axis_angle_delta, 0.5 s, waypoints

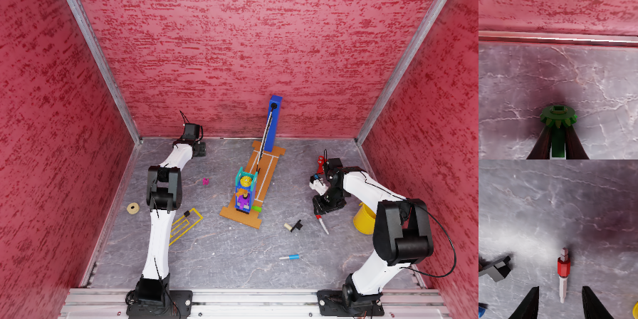R 304 -271 62, 3 6 -100, 33 -94 -5, 41. L 644 259 30, 62 1 -79, 4 -100 1, 12. Camera -127 61 893, 64 -1 -77, 0 -100 1

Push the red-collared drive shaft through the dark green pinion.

right position: 0.4 -0.4 -0.5; rotation: -0.95 -0.32 0.00 1.6; gripper: 4.1
left position: 0.0 0.0 0.0; rotation: 0.73 0.35 0.58 0.1; gripper: 0.0
